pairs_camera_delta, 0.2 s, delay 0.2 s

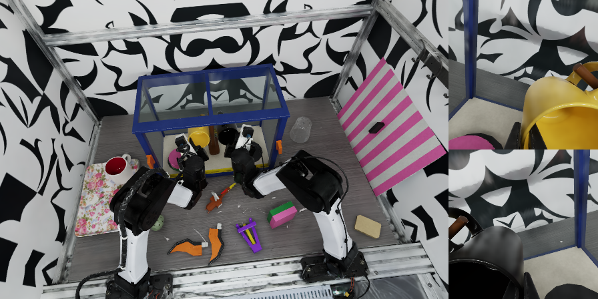R 52 -54 942, -4 -77 63, 97 11 20, 7. L -131 -29 935, -24 -77 59, 93 -36 -10, 6. Camera 889, -3 -56 -83

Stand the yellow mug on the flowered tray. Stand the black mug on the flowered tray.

R: position x=+38 y=-13 z=-14 rotation rx=+0.0 ry=+0.1 rz=-0.1 grip=-7 | L: position x=-39 y=-4 z=-17 rotation rx=-0.3 ry=-0.3 rz=+0.1 grip=-6
